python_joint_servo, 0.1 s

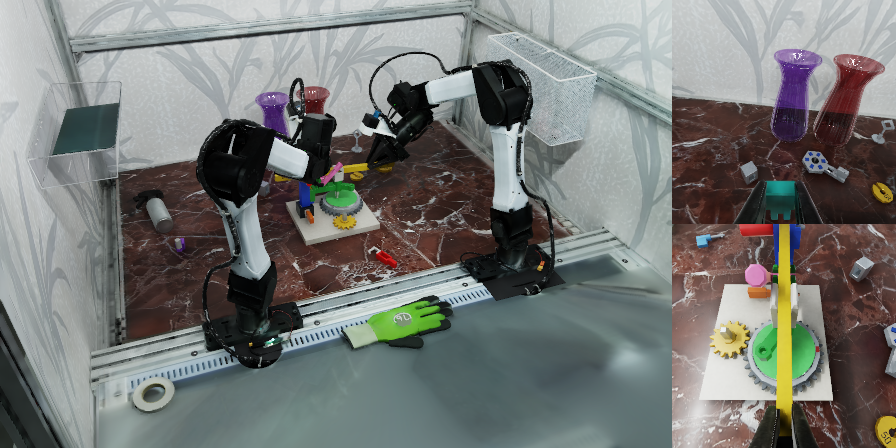R joints 14 106 78 -46 -48 -71, 347 -90 130, -1 76 -65, 100 3 2, 10. L joints -44 83 45 21 -47 -17, 369 109 214, 97 5 -22, 7 -100 7, 19. Camera -805 397 861, 76 -26 -60, -32 -95 0
right.servo_j([0.250, 1.857, 1.364, -0.802, -0.832, -1.237])
right.gripper.move(0.010)
left.servo_j([-0.775, 1.451, 0.777, 0.366, -0.814, -0.303])
left.gripper.move(0.019)

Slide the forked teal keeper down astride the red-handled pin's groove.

right.gripper.move(0.000)
left.servo_j([-0.791, 1.466, 0.753, 0.443, -0.831, -0.250])
left.gripper.move(0.000)
